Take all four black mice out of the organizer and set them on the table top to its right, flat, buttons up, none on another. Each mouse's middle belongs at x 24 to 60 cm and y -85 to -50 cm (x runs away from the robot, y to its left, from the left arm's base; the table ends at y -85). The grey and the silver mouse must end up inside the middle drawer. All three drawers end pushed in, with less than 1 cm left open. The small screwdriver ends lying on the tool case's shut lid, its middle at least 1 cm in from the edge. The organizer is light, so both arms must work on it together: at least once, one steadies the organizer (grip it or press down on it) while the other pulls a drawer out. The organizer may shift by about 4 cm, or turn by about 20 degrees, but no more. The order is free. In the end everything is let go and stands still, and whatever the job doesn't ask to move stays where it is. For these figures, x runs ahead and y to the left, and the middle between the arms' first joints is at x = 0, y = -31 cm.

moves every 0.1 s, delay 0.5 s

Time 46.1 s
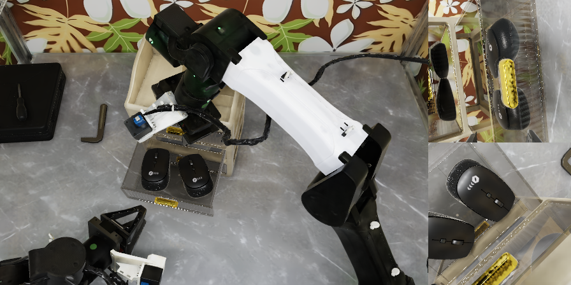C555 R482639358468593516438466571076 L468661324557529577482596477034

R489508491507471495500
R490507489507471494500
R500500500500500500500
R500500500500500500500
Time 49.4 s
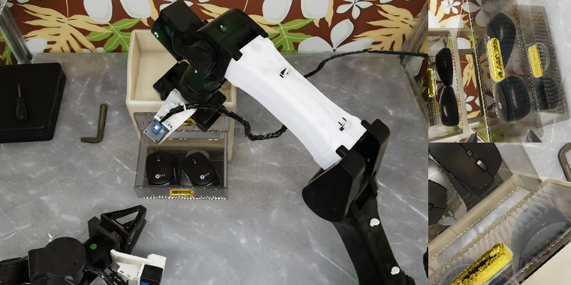C555 R484640368469592526426460553076 L468661324557529577483596477034

R499496504502495502500
R499495503502495502500
R499495503502495502500
R499495503502495502500
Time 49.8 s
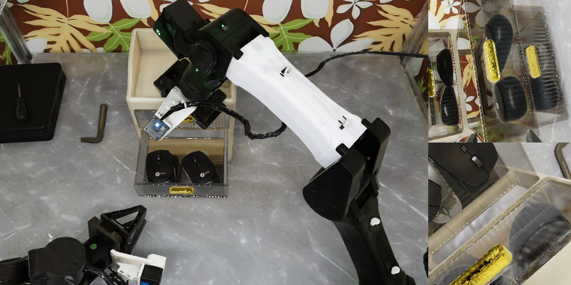C555 R484640370468591528426458553076 L468661324557529577483596477034

R499495503502495502500
R499495503502495502500
R499495503502495502500
R499495503502495502500
R499495503502495502500
R499495503502495502500
R499495505502495503500
R498494507503495503500
R498494510503495504500 L501512504496505503495
R498493512504495504500 L503523509492510505495
R498493513504495504500 L504532511489515507490
R498492514505496505500 L511535505488523507490
R498492514505496504500 L517531498489530503490
R498492513505496504500 L518526497491533500490
R498492509505495504500 L517517497496532496491
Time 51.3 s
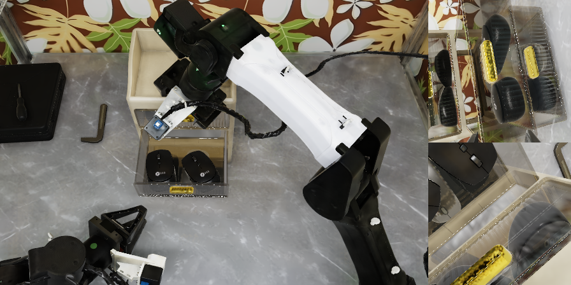C555 R484640371468590528427457553076 L465665328554535577480594472028

R499492508504495504500 L516509498501531493493
R499491507504495503500 L515501501506528490495
R499491503503495503500 L513496505509524490495
R499491502503495502500 L512490504510519491500
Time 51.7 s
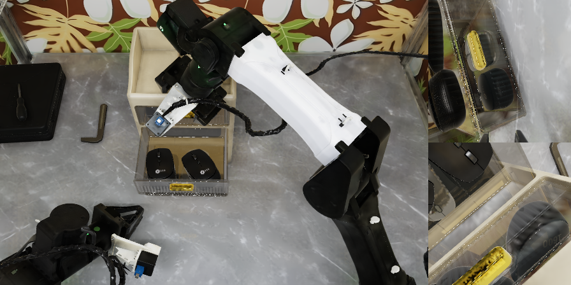C555 R483640373467590529427456552076 L463679332557553563468585458014

R499491502503495502500 L511486508513515491500
R499491502503495502500 L509484511513511491500
R499491502503495502500 L507487512511509491500
R499491502503495502500 L505490509508507493500
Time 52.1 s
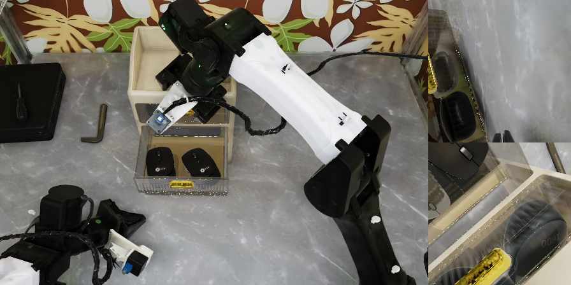C555 R483641374466589530428455552076 L463688333569556546462582457000

R499491502503495502500 L505489509508506493500
R499491502503495502500 L504487510509506493500
R499490502503495502500 L503491510507505494500
R499491502503495502500 L502491511507505494500
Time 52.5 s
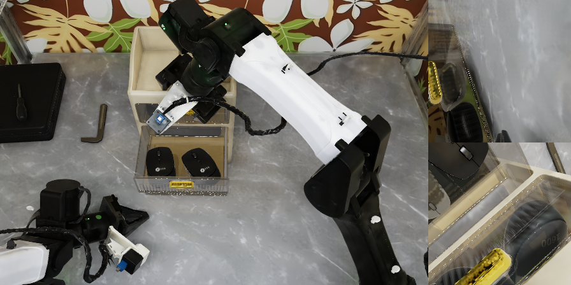C555 R483641374466589530428455552076 L465688335576550542463586465000

R499491502503495502500 L503490510507505495500
R499491502503495502500 L503489508506504496500
R499491502503495502500 L503489504505504496500
R499491502503495502500 L502491502503503497500
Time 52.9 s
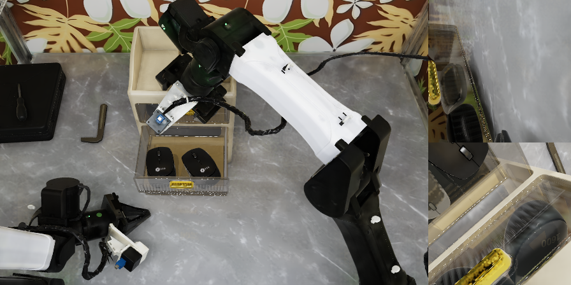C555 R483641374466589530428455552076 L465689337579546541466588467000

R499491502503495503500 L502493501502503497500
R499491502503495502500 L501495501501503498500
R499491502503495502500 L501496501501502498500
R499490501503495502500 L501498500
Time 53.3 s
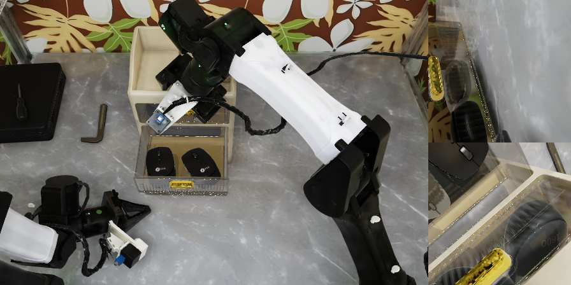C555 R483641374466589530428455552076 L465688339581542542467590472000

R499491501503495502500 L501501498
R499491501503495502500 L500501498
R499491501503495502500
R499491501503495502500
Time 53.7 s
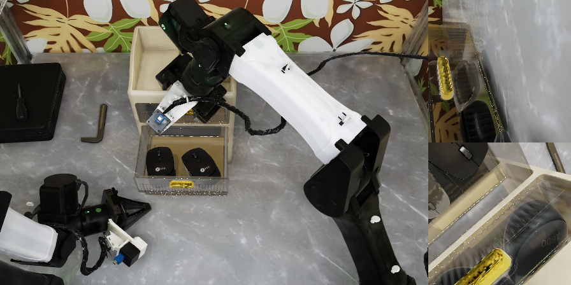C555 R483641374466589530428454552076 L466686340582539541469592475000

R499491501503495502500
R499490501503495502500
R499491501503495502500
R499491501503495502500 L500501510501499500500
